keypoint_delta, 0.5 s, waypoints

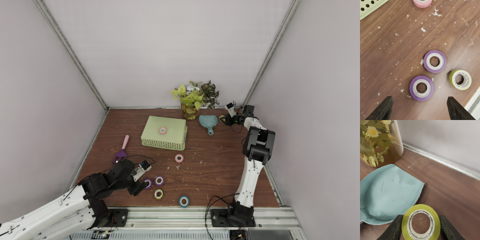R 314 735 648, -54 54 65, 80 9 59, 48. L -200 706 208, 41 84 35, 65 -1 -76, 73. Camera 796, -1 76 65, 100 1 0

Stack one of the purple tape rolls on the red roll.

R495493530528505516457498465 L502517497494503501499503494
